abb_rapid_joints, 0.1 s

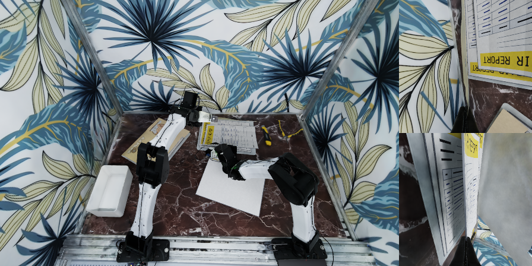R joints 41 117 63 17 45 -66, 446 -77 72, 88 -17 -45, 45 0 89, 1. L joints -21 134 126 -37 9 84, 577 67 164, 59 -38 -71, -72 15 -68, 2. Camera -105 79 896, 62 0 -79, -1 -100 -1
T_ROB_R: MoveAbsJ [40.8,117.2,63.0,16.9,44.8,-66.2], vmax, fine, tool0;
T_ROB_R: g_MoveTo 0.7;
T_ROB_L: MoveAbsJ [-21.0,133.6,125.5,-37.3,8.7,83.8], vmax, fine, tool0;
T_ROB_L: g_MoveTo 2.1;

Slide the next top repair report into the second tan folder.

T_ROB_R: MoveAbsJ [37.4,121.9,73.9,1.7,33.9,-60.8], vmax, fine, tool0;
T_ROB_R: g_MoveTo 0.0;
T_ROB_L: g_MoveTo 0.0;
